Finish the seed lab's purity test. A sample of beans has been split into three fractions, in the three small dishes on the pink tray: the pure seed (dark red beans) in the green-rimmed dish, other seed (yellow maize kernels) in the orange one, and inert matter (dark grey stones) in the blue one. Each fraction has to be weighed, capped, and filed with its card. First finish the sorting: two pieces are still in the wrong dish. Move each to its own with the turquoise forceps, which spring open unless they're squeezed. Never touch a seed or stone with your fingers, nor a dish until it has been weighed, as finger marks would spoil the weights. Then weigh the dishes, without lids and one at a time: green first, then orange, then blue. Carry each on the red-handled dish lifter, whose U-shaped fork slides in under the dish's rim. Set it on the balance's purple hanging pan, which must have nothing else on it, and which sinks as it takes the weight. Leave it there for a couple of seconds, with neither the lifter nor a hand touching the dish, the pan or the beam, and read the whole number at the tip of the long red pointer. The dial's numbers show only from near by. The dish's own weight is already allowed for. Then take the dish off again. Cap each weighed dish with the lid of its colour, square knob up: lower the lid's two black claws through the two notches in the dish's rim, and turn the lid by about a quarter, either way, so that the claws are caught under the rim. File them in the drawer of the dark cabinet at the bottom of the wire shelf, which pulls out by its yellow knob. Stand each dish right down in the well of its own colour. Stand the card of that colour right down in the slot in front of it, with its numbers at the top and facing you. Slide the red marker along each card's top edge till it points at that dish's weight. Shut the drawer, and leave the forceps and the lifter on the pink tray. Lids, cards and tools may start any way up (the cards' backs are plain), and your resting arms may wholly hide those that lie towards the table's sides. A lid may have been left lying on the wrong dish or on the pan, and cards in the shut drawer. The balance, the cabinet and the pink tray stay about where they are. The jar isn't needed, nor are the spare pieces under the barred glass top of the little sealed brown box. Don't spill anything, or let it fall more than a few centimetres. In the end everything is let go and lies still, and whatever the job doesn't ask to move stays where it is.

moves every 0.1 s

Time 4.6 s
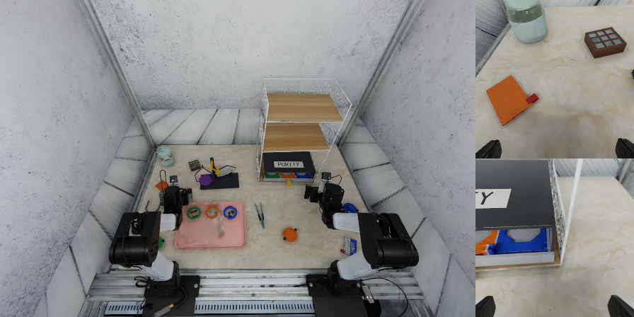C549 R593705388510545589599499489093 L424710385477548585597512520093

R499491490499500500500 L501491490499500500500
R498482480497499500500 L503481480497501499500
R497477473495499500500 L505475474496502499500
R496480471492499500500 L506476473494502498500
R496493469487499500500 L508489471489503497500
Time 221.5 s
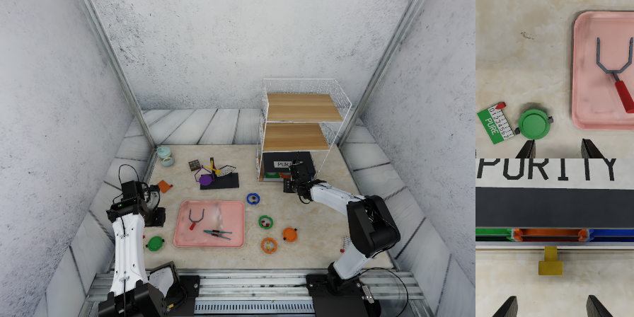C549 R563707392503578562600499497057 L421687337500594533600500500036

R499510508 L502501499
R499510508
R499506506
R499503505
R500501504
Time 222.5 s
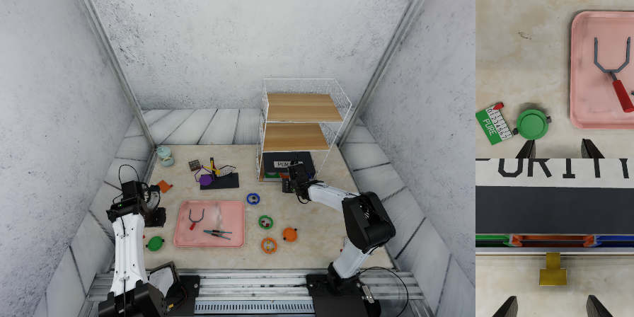C549 R563710394503578562600499496057 L421687337501594533600499499036

hold
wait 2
R499501506
R498503512
R498502512
R499503511
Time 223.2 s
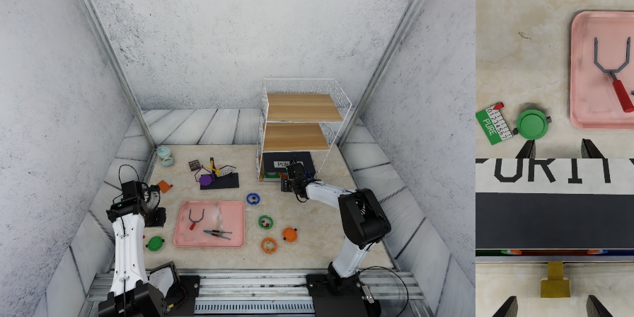C549 R562712396504578562600499496057 L421687337501594533600499499036

R499503509
R499505510
R500503508
R501503507
R501502507
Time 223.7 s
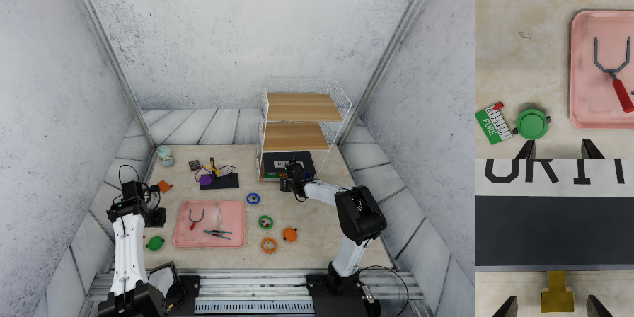C549 R562714398504578562600499496057 L421687337501594533600499499036

R501505507
R501506506
R501504505
R500501504
R500499503501498500495
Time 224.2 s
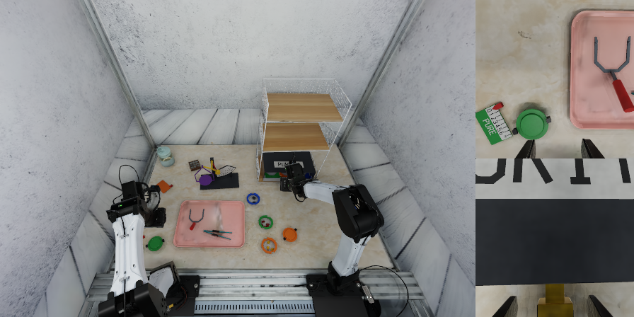C549 R563716399504578563600499495056 L421687337501594533600499499036

R500500502501498500495
R500500501500498500494
R500501500500498500494
R500502499499498500494
R499502499499498500494
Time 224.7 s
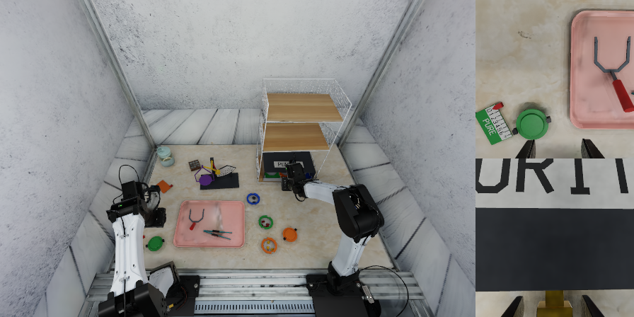C549 R563716400503577564600499496046 L421687337501594533600499499036

R499502499499499500494
R499501499
hold
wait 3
R500501499500500500495
R500501499500500500495
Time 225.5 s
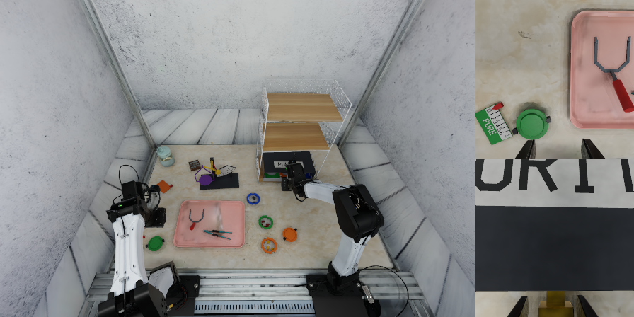C549 R563716400503577563600499497038 L421687337501594533600499499036

R500501499500500500494
R500501499500500500494
R500501499500500500494
R500501499500500500494
R500501499500500500494
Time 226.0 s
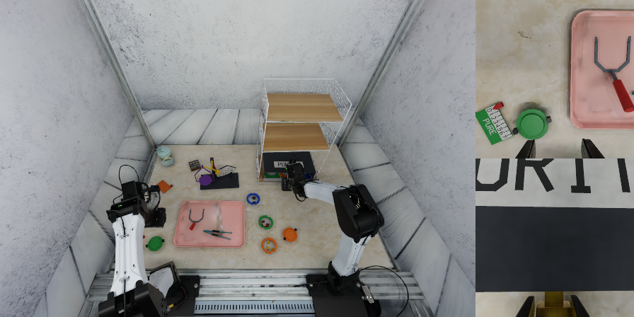C549 R563716400503577563600499496028 L421687337501594533600499499036

R500501499500500500494
R500501499500500500494
R500501499500500500495
R500501499500500500495
R500501499500500500507
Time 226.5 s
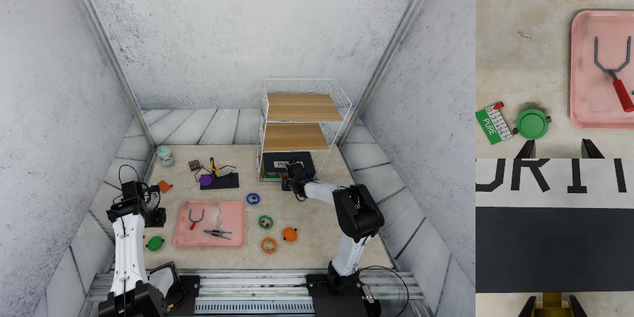C549 R563716400504577563600499496026 L421687337501594533600499499036

hold
hold
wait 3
R501500489
R503500479
R502501470
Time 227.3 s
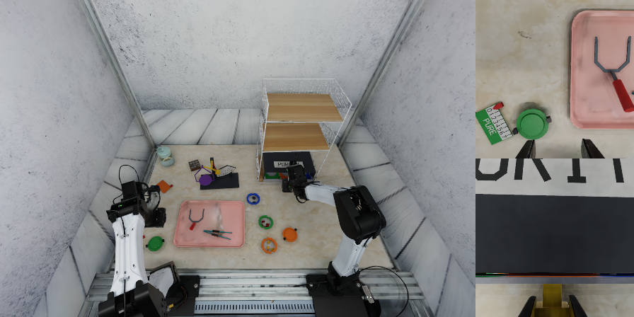C549 R563716398503576565600499497026 L421687337501594533600499499036

R502501464
R502500463497501500500
R502500463497501500500
R502500463497501499500
R502500463497501499500
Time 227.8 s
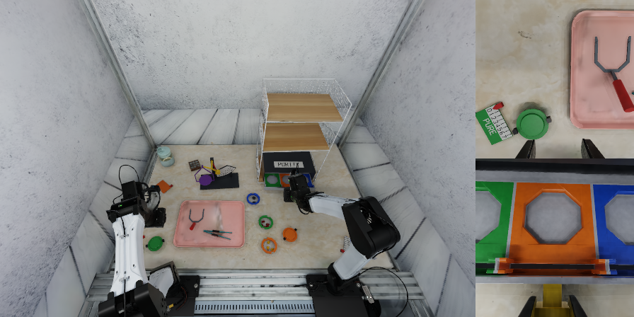C549 R563716385502576565600500498026 L421687337501594533600499499036

R502500463497501499500
R502500463
R502500473
R502499475
R501499477
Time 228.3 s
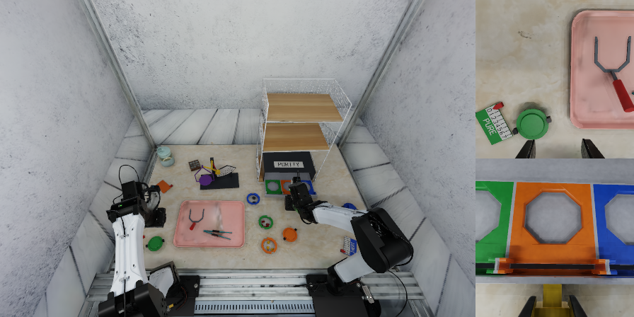C549 R563716375502576565600499498026 L421687337501594533600499499036

R502499475
R502499480
R501499483
R500499485
R500499484
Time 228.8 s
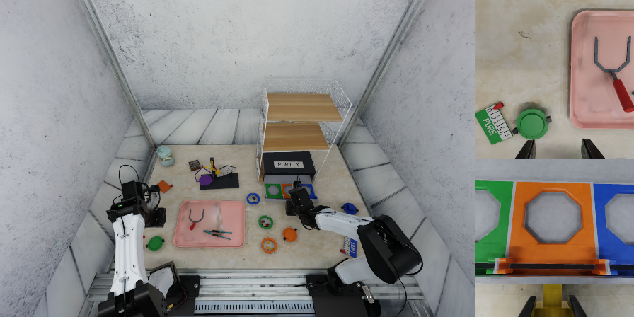C549 R563716369502577564600499498026 L421687337501594533600499499036

R499499485
R499499485
R499499485
R499499487
R500499490
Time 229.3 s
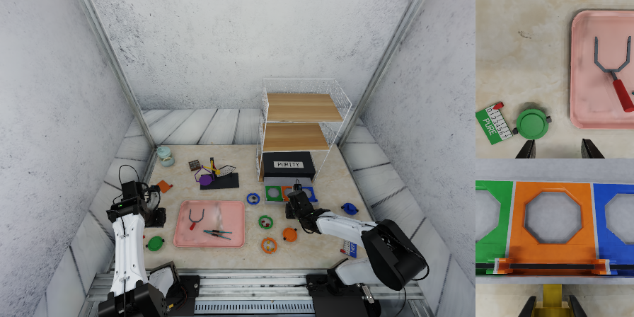C549 R562716366503577564600499497026 L421687337501594533600499499036

R500499493
R500499494
R500499494
R500499494
R501499495
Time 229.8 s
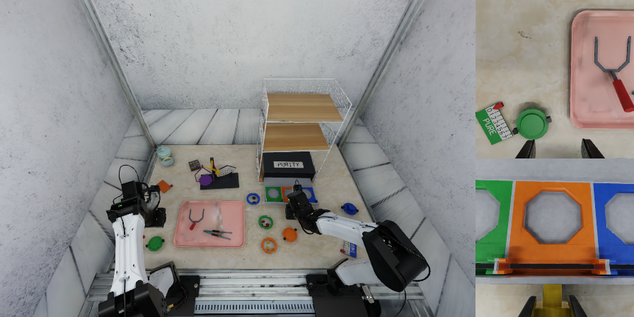C549 R562716365503577564600499497026 L421687337501594533600499499036

R501499497
hold
hold
hold
hold
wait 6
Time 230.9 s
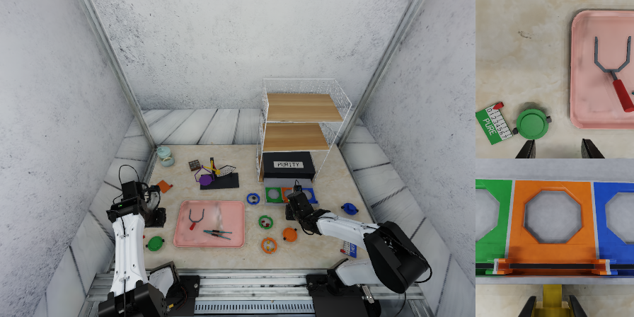C549 R562716364503578563600499496026 L421687337501594533600499499036

R501499501501500500531
R501499501501500500531
R500499502501501500517
R500500502
R500500502
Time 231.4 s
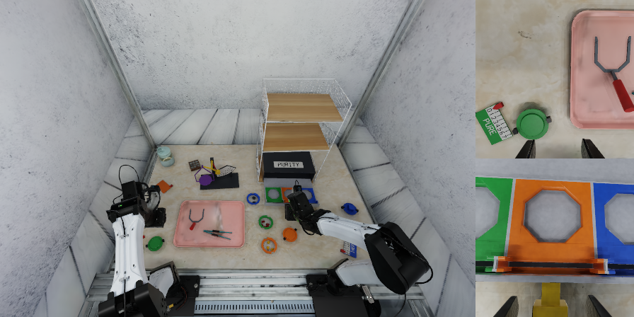C549 R562715364503578563600497498056 L421687337501594533600499499036

R499500502
hold
hold
R498490493
R498480485
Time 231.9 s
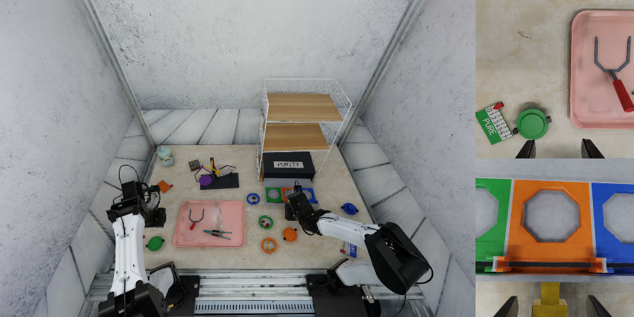C549 R562715363503577563600498497056 L421687337501594533600499499036

R504464485499501501495
R511453489498502501495
R532459496492503502494
R550470498486504502494
R564490495478503502494
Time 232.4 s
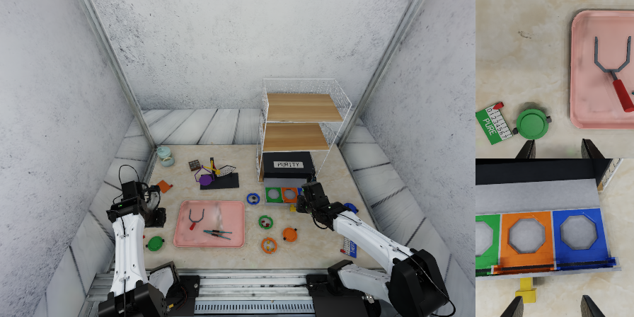C549 R574698364507579562599502487047 L421687337501594533600499499036

R561500492474499504495
R559507493471497506500
R558510494470496508500
R557511494470497509500
R557511494471498509500
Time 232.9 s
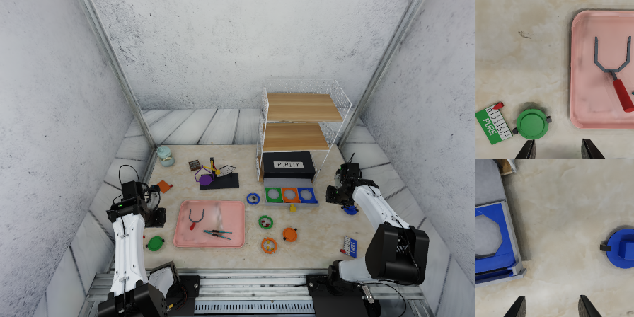C549 R606700366509595531596500474043 L421687337501594533600499499036

R557512494473498509500
R558514494474499508500
R550527492478499508500
R542538491481498507500
R520530488486497506500
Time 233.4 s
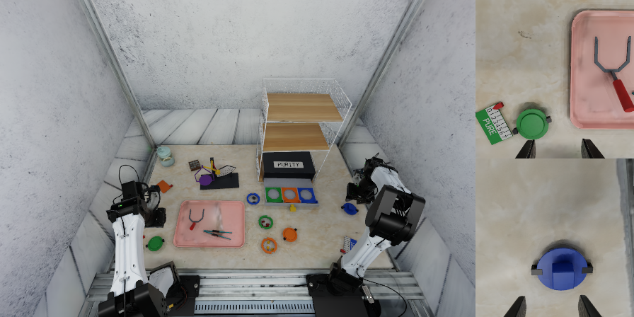C549 R631711368503600505595498468043 L421687337501594533600499499036

R506515491492496504500
R498499494497496503500
R495494497499496503500
R495494497499497503500
R495494497499498503500
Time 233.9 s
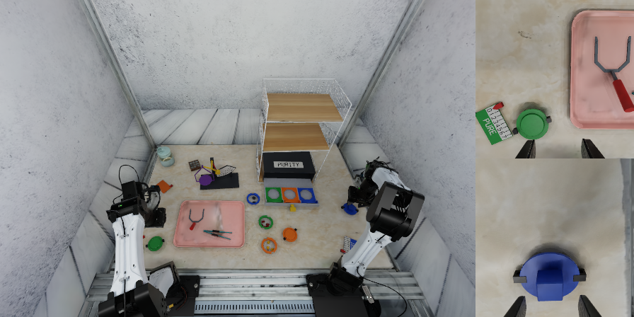C549 R633714366502600500595498470043 L421687337501594533600499499036

R496495497499499503500
R496496498
R497498499
R498499500
hold
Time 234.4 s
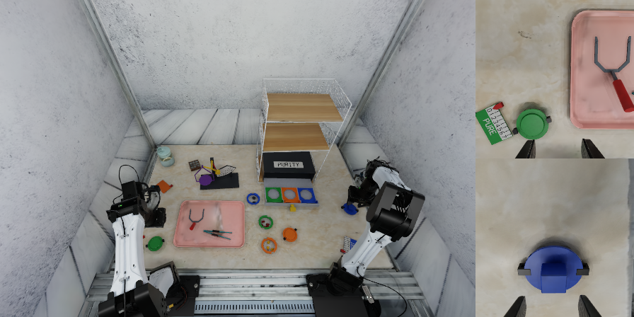C549 R632713366500600499596500471043 L421687337501594533600499499036

hold
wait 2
R501506501
R501511501
R502515500
R501518499
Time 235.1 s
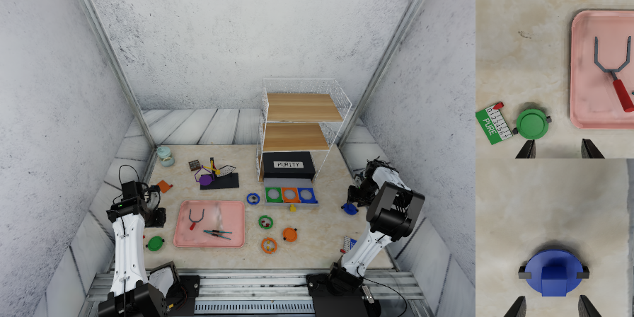C549 R632713366501600500596500471043 L421687337501594533600499499036

R500520498
R500520498
R500520498
R500521498
R499521497
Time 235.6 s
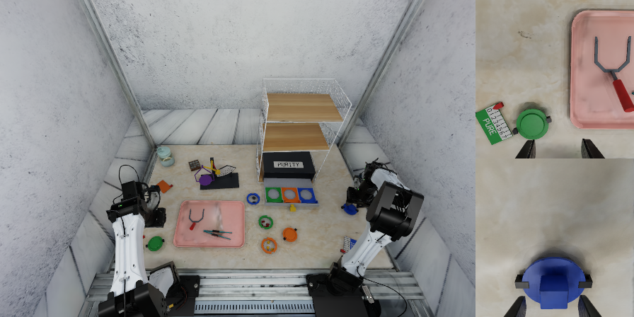C549 R632716367501600501596499471043 L421687337501594533600499499036

R499518497
R499515497
R499513497498500501494
R499513496498500501494
R499513496498500501492
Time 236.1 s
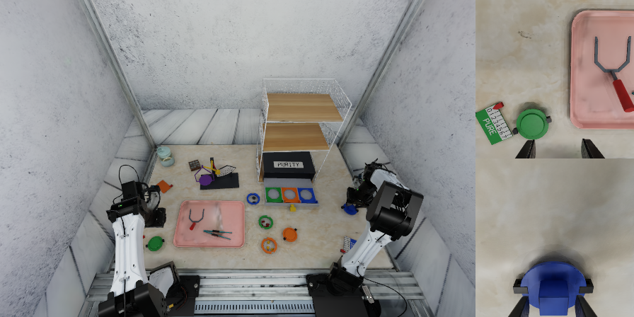C549 R632717367501600501596499471037 L421687337501594533600499499036

R499513496497500501495
R499511496
R500507498
R500502499
hold
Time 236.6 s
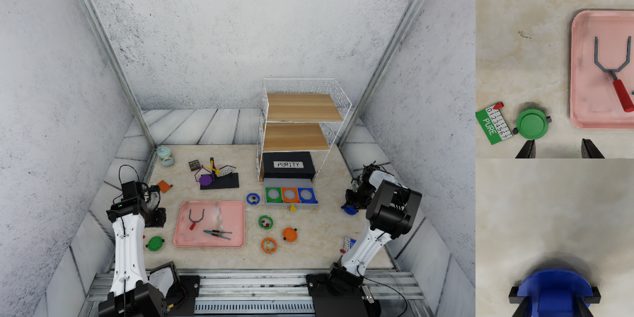C549 R632721366500600499596500471034 L421687337501594533600499499036

R501500499500500499494
R501500499500500499494
R500500499500500499488
R501498500500500499488
R501498500500500500488
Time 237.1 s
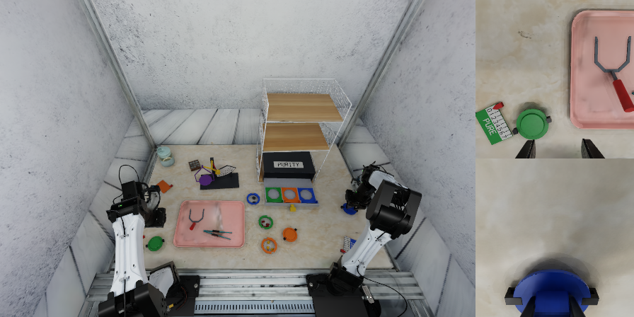C549 R632721366500600499596500471024 L421687337501594533600499499036

R500498500500500500494
R500498501500500500494
R500498500500500500494
R500498500500500500504
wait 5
R500494500
R500489501
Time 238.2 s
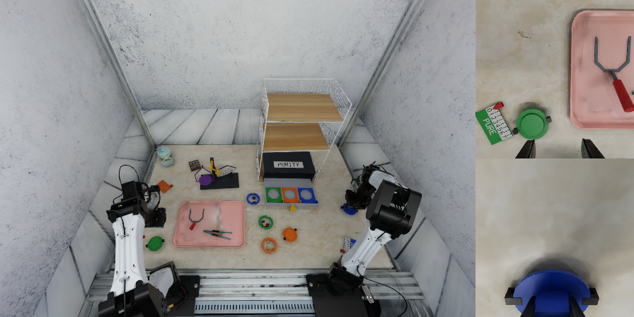C549 R632721366499600498596500471024 L421687337501594533600499499036

R499472499
R497456498501498499500
R483443491502492499500
R469436484502485499500
R450445480500478500500
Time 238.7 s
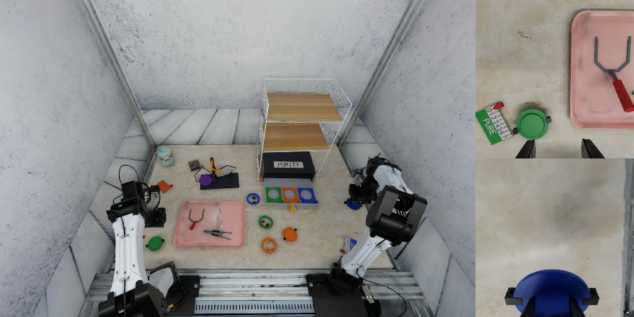C549 R627704364502600501598499479024 L421687337501594533600499499036

R438456480498474501500
R431471483497471501500
R429481484496469501500
R428488487496467500500
R429490490497466500500
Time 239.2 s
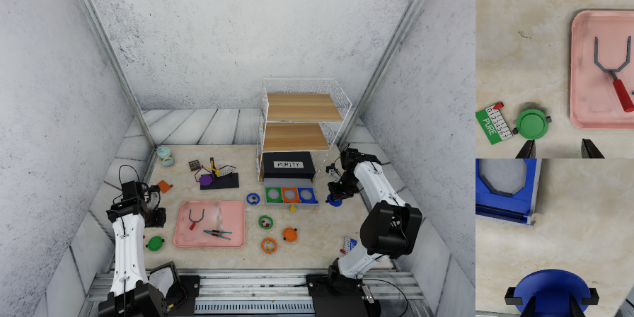C549 R598691361501600501598499521024 L421687337501594533600499499036

R430493494498465499500
R431494497498464499500
R432495503499463499500
R432495509500463500500
R433501512499464499500
